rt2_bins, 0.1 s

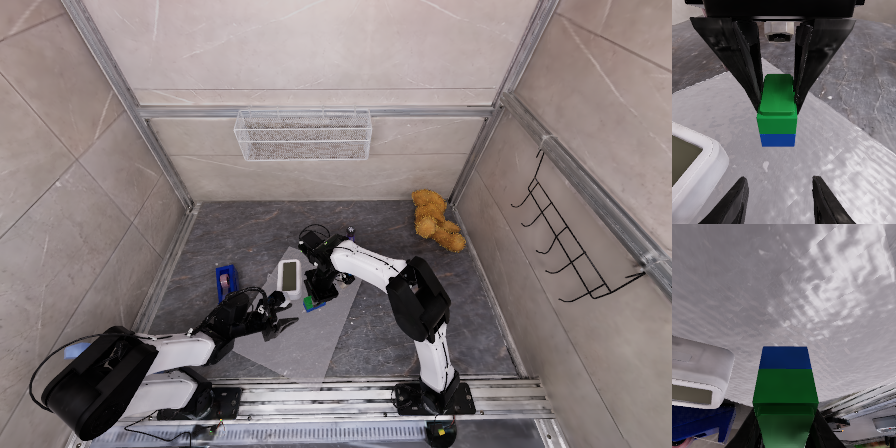R 254 16 82, -16 30 -94, -89 -45 1, 30. L 216 86 72, 38 -81 -45, -90 -44 2, 47. Camera -105 -39 866, 64 -2 -76, -2 -100 1

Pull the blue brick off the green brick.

0 128 128 128 128 128 128 255 131 122 125 128 128 128 131
